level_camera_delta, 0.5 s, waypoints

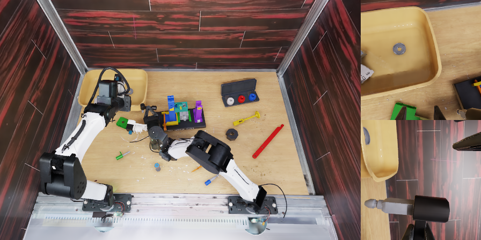R -154 842 531, -27 -5 96, 4 -100 -4, 12. L -253 791 553, 10 69 72, 99 0 -15, 28. Camera 981, -1 87 49, 100 1 0

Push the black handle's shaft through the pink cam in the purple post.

R500495500500500501488 L500500500
